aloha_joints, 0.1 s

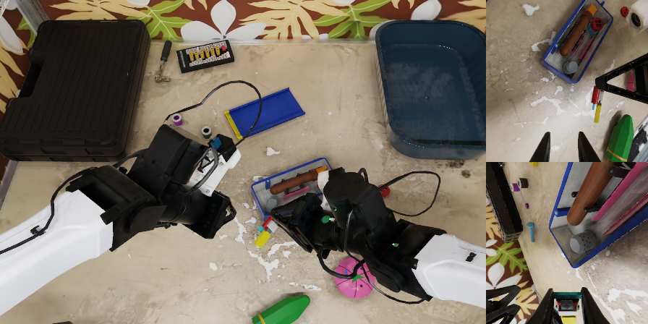R joints 43 86 32 15 -14 80, 244 -12 71, 36 69 -62, -32 -54 -78, 27. L joints -35 77 50 -33 15 -10, 241 85 112, 23 -47 -85, -53 -80 30, 27. Camera 18 24 703, 47 5 -88, 3 -100 -4
[-0.606, 1.348, 0.876, -0.584, 0.256, -0.168, 0.29, 0.758, 1.497, 0.556, 0.262, -0.251, 1.399, 0.29]

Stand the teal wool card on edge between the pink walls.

[-0.528, 1.516, 1.072, -0.754, 0.516, 0.051, 0.29, 0.748, 1.554, 0.500, 0.530, -0.249, 1.425, 0.22]
